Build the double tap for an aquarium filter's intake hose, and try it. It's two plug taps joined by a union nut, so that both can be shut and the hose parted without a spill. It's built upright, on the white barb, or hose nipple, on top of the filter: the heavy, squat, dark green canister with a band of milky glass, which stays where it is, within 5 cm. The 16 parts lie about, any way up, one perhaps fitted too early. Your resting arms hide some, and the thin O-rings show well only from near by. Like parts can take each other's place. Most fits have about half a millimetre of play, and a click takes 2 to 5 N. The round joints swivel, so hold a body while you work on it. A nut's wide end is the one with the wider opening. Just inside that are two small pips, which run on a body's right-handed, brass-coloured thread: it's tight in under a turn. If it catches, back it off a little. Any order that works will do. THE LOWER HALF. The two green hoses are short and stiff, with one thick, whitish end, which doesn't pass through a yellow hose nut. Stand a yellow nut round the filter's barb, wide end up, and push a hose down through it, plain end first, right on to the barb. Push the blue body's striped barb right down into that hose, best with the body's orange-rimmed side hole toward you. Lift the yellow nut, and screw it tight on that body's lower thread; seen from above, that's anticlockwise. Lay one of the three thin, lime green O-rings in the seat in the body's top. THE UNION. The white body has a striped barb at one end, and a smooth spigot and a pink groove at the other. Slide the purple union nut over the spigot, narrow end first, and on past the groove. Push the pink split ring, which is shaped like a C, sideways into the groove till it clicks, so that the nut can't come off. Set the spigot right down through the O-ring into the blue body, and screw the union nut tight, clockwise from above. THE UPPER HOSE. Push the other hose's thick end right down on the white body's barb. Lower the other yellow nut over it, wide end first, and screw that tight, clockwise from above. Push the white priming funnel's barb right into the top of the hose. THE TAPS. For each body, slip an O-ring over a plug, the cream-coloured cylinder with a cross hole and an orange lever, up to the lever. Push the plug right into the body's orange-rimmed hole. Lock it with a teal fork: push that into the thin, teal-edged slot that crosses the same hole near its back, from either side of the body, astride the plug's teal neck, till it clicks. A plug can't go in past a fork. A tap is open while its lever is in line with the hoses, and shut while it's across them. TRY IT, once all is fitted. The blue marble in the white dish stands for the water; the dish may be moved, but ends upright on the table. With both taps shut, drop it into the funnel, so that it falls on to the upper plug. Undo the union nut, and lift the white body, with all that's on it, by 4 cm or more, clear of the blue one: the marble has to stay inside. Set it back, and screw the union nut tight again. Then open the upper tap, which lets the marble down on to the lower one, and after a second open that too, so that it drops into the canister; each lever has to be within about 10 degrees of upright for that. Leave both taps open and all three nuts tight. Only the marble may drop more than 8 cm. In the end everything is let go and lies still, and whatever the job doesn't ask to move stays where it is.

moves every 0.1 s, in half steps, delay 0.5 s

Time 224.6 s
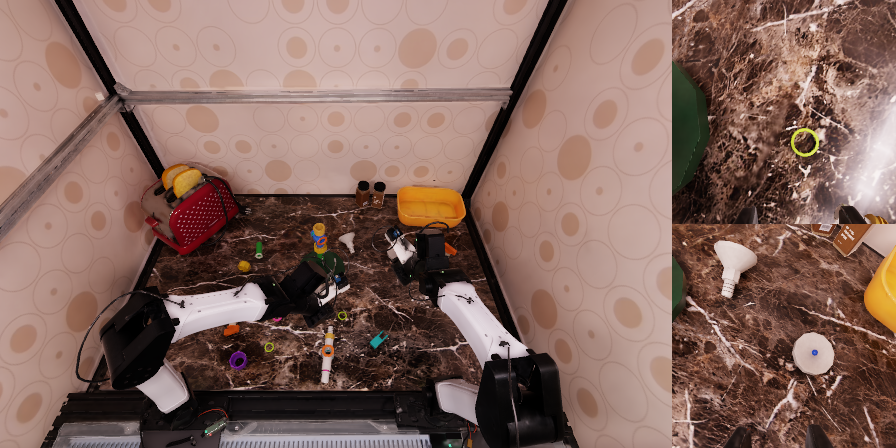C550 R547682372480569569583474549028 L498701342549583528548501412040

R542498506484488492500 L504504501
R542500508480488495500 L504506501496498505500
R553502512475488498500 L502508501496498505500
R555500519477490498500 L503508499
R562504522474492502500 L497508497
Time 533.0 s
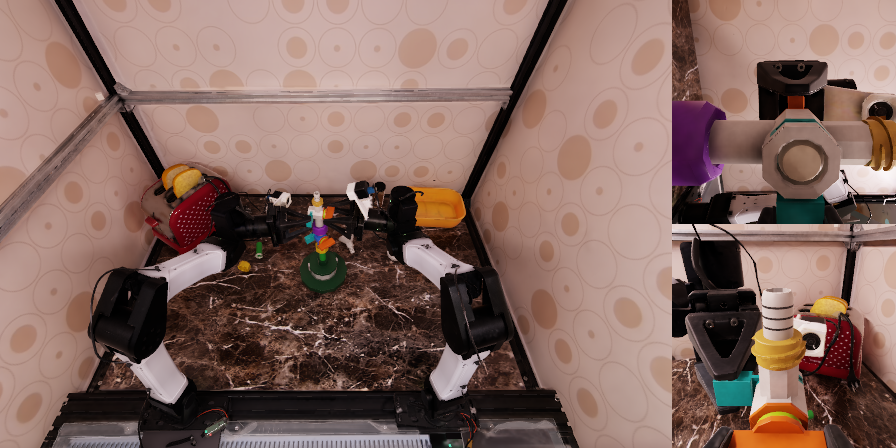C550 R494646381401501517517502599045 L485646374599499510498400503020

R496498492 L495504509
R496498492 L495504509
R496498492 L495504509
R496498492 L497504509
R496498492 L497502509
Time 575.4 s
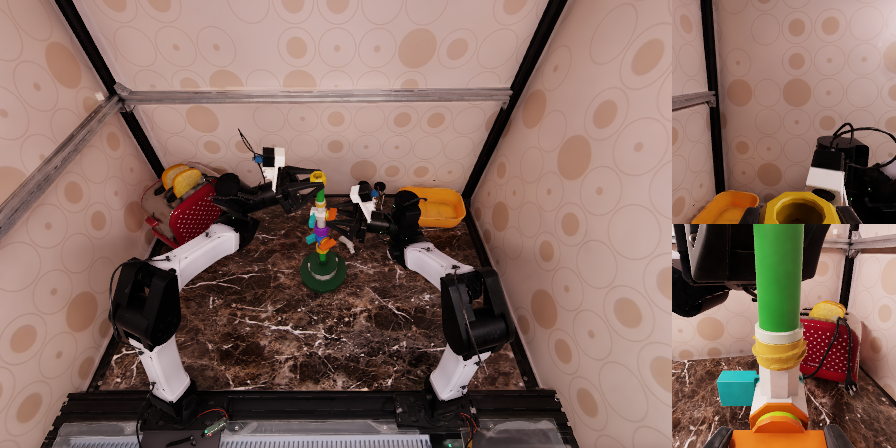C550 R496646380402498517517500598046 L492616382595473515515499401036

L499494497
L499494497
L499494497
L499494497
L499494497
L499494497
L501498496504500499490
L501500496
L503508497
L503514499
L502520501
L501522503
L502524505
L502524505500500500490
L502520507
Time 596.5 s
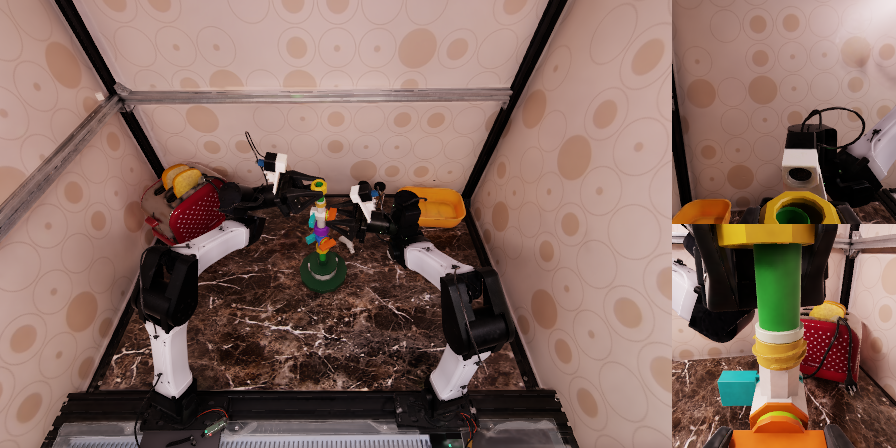C550 R496646380402498517517500598046 L493621380596472495496503400036

L503520510493500502490
L503520510493500502490
L503520510493500502490
L503520510495500502490
L504520508495502502490
L504518508495502502490
L504518508494502504490
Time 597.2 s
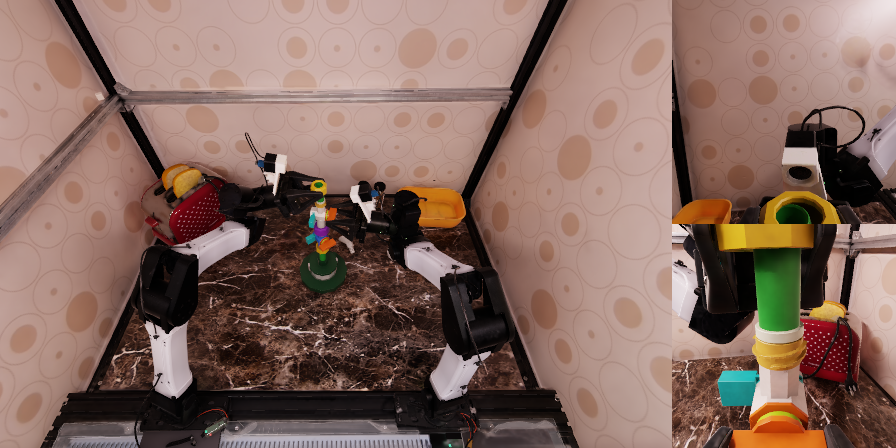C550 R496646380402498517517500599046 L492621380596471496497503400036

L504518506494502506490
L504516506494502504490
L504514506494502504490
L504514506494502504490
L502514505494502504490
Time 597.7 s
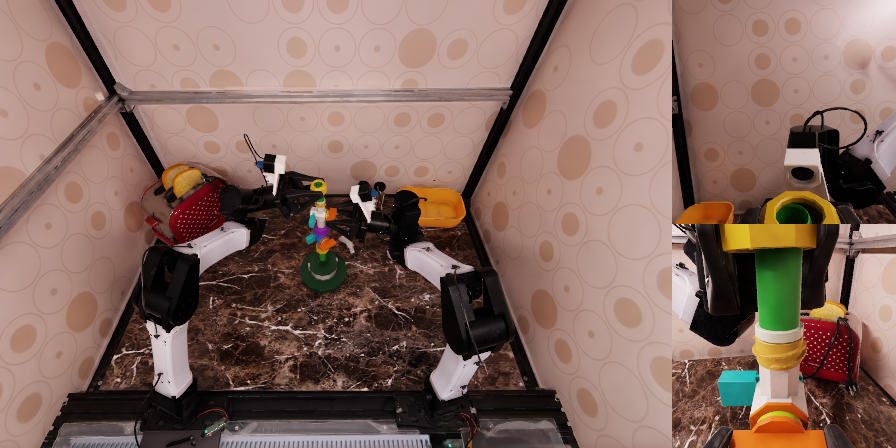C550 R496646380402498517517500599046 L492621380595470496497504400036

L502514505494502504490
L502514505494502504490
L503514503494502504490
L503512503495502502490
L501512503
L501514503
L501512503
L501512503
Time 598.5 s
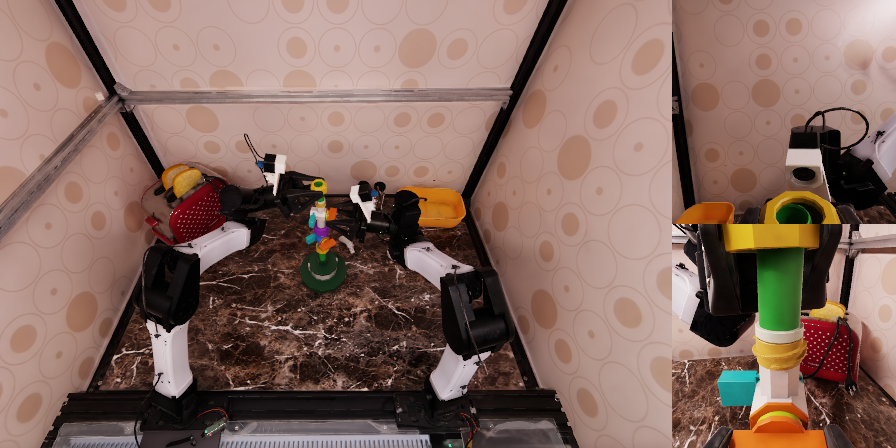C550 R496646380402498517517500598046 L493621381595470497498504400036

L501514503
L502514501
L501508498507502498490
L499502496517502495490
L502504501519502494490
L504506506519502494490
L504506506512502496490
L502504505507502498490
L499492502505500498490
R494500494 L494456494514496490490
R494500494 L492446497513494488490
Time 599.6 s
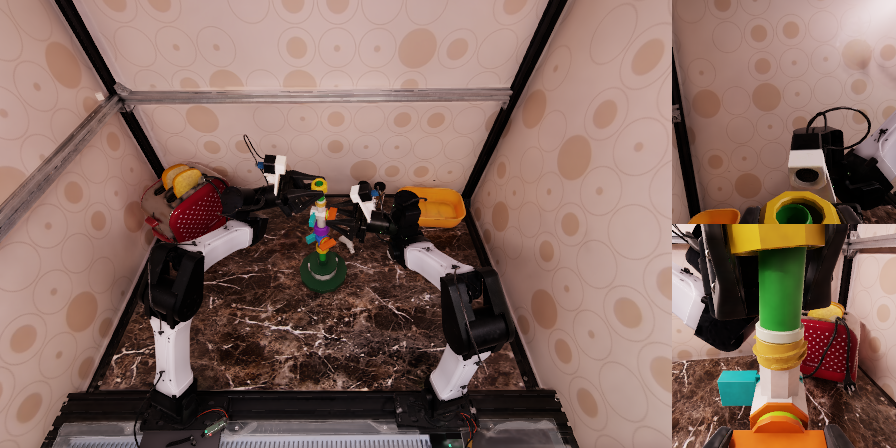C550 R496646380402498518518500598046 L493621381594468495498510401036

R494500494 L494448500513492488490
R494500494 L495448502509492486490
R494500494 L495450502507492487490
R494500494 L495452502502492488490
R496500494 L495456502499490491490
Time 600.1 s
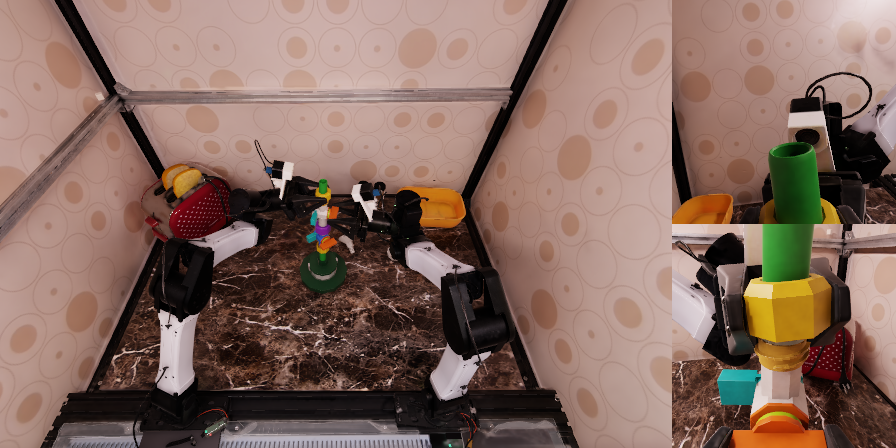C550 R497646381402498520520500598046 L495629383596473491493508401036

R496500494 L494458500494490492490
R496500494 L492462497492490493490
R496500494 L490462492489490494490
R496500494 L489460488492490493490
R496500494 L489452488497490490490
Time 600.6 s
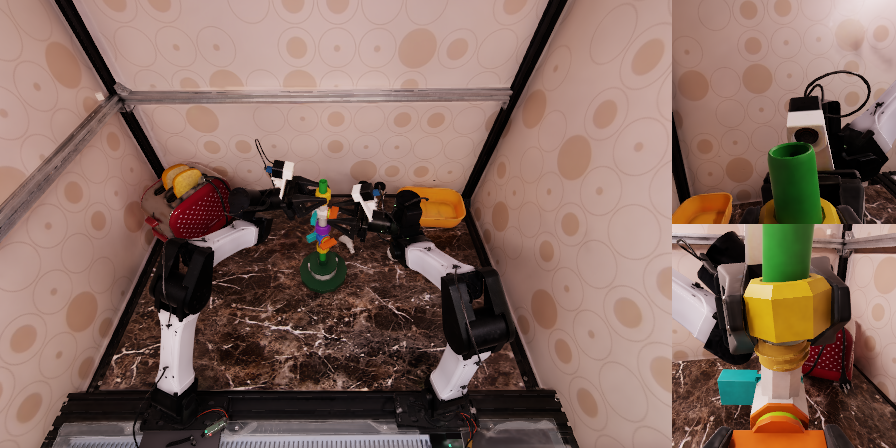C550 R497646381402498520520500598046 L495629383596474490492508401036

R498500495 L491448490504490489490
R497500497 L492446493508490488490
R497500497 L492446493508490488490
R497500497 L490446492508490488490
R497500497 L490446492508490488490
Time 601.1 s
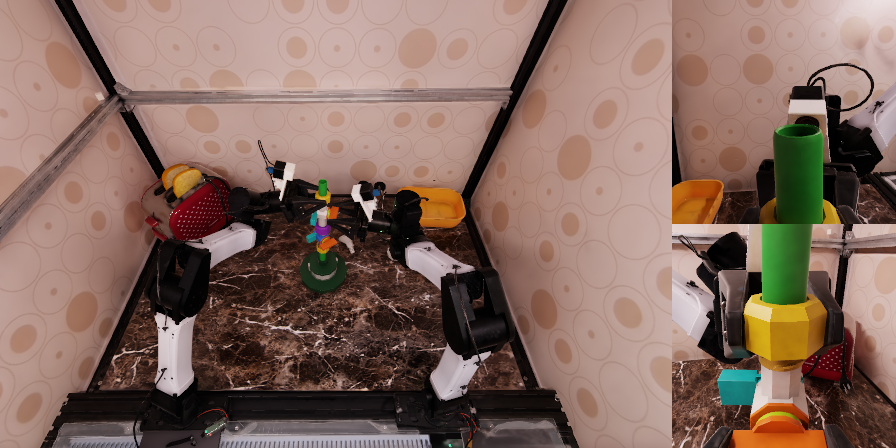C550 R496646381402498519519500598046 L494632383597476492492499400036

R497500497 L492446493511490487490
L492446493513490488490
L492450493513492488490
L494454494510492489490
L496468494510496491490
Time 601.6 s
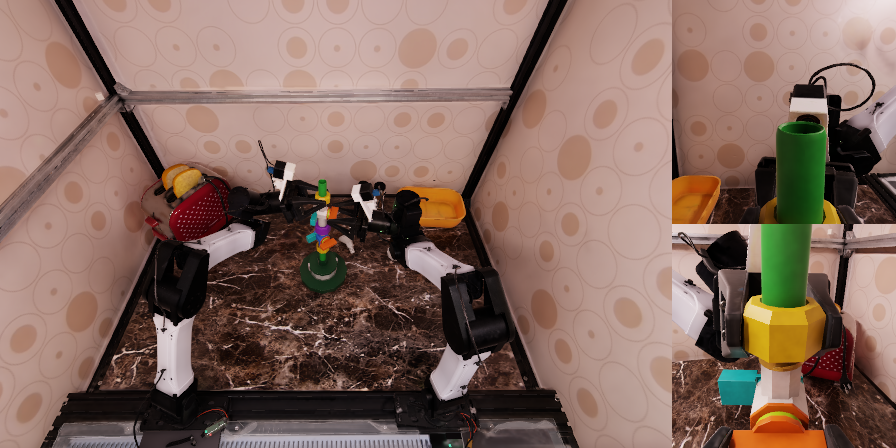C550 R496646381402498519519500598046 L494632383597477493492495400036

L499484497506498494490
L499496497
L500500500
R503500503
R503500503 L500504500
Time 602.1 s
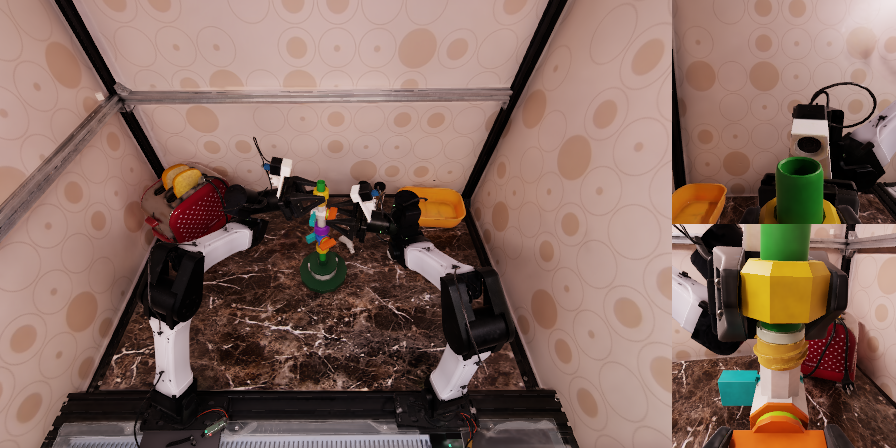C550 R496646381402498519519500598046 L494627382596474496496498400036

R503500503 L500504500
R503500503 L499506502
R503500503 L502506501
R503500503 L502506501
R503500503 L501510503
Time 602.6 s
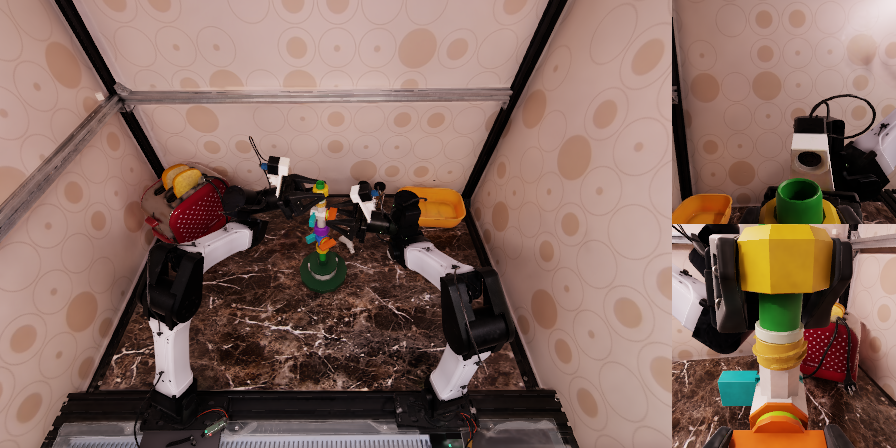C550 R496646380402498518518500598046 L493625382596471497497501400036

R503500503 L501510503
R503500503 L501510503
R503500503 L501510503
R503500503 L501510503
R503500503 L499520502501500504490
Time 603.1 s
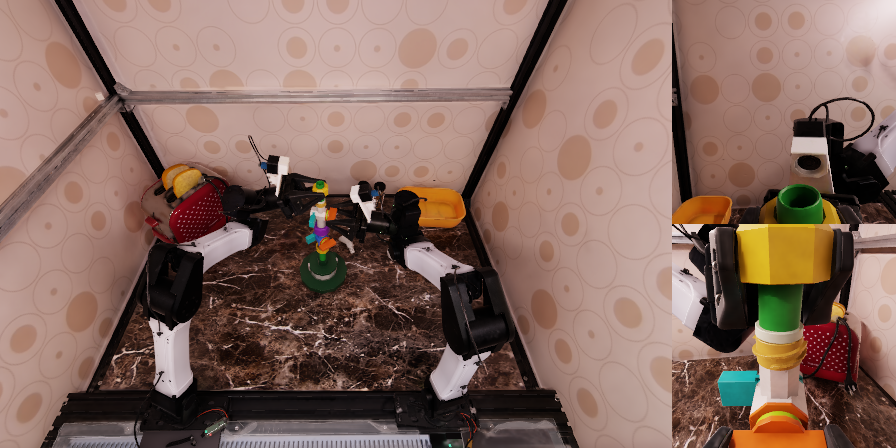C550 R496646380402498517517500598046 L493624382596471497497501400036

R503500503 L498528499
R503500503 L497536501
R503500503 L500544500498500506490
R503500503 L499542502498500506490
R503500503 L499540502495500507490
L497540501495500507490
L497540501495500507490
L499540504494500506490
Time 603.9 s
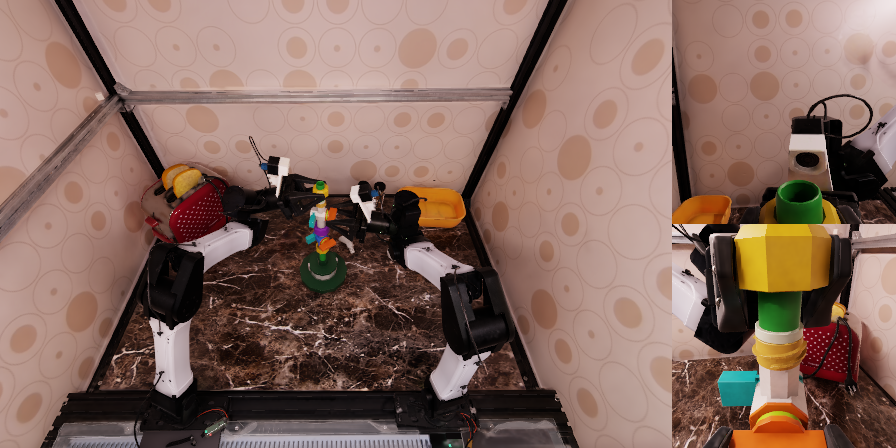C550 R496646380402498517517500598046 L493626381596472496496502400036

L499538504494500506490
L499536504494500504490
L499536504494500506490
L499536504494500504490
L499530504494500504490
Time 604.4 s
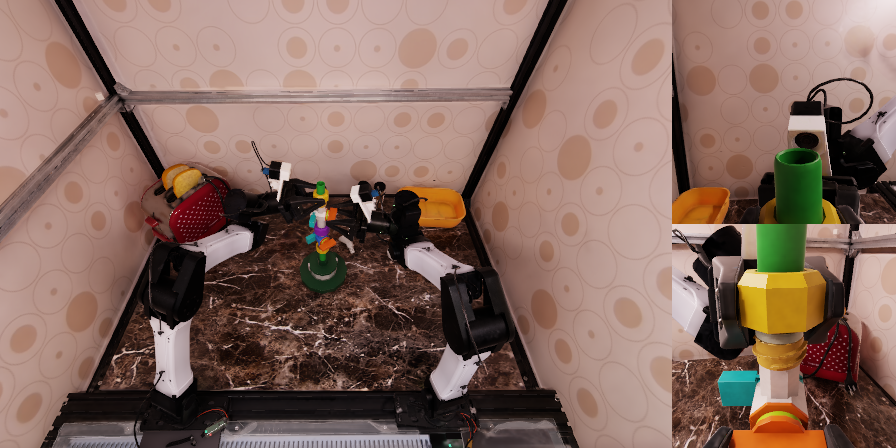C550 R496646380402498517517500598046 L494629381596473496496501400036

L499528504494500504490
L499524502496500505490
L497524501
L497522501
L497522501494500504490
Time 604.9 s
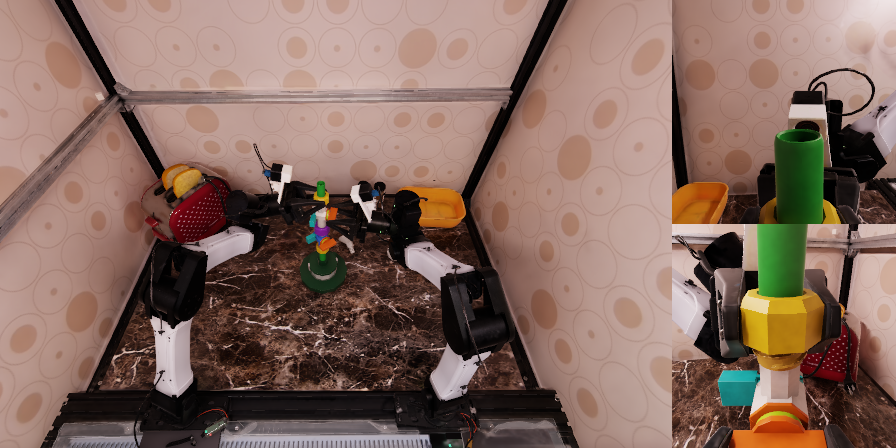C550 R496646380402498518518500598046 L494631382596474496496500400036

L497522501494500504490
L498514499
L500514500
L500512500
L499512502
L499510502
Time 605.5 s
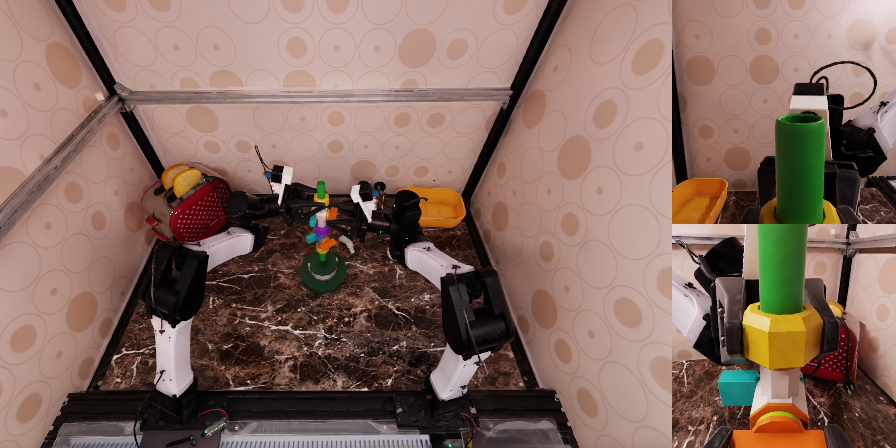C550 R496646380402498518518500598046 L494633382597475496496499400036

L499510502
L501510503
L501510503
L501510503
L501510503
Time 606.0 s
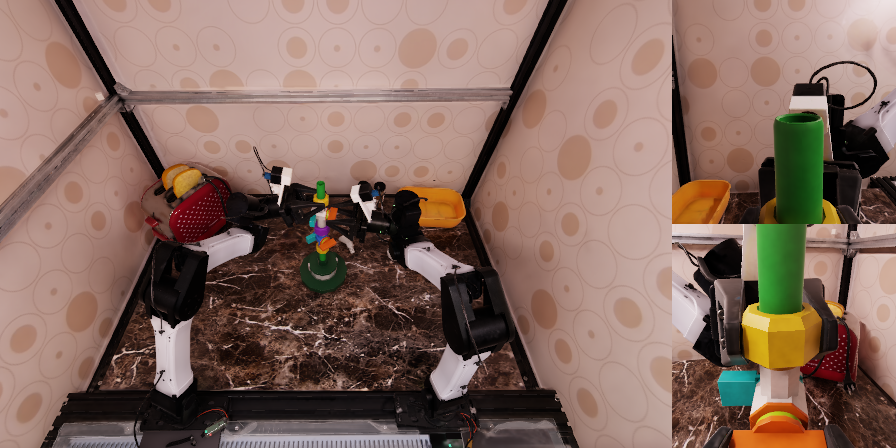C550 R496646380402498518518500598046 L493633382597474497497500400036

L501510503
L501508503
L501508503
L499506502497500501490
L500502500500500500490
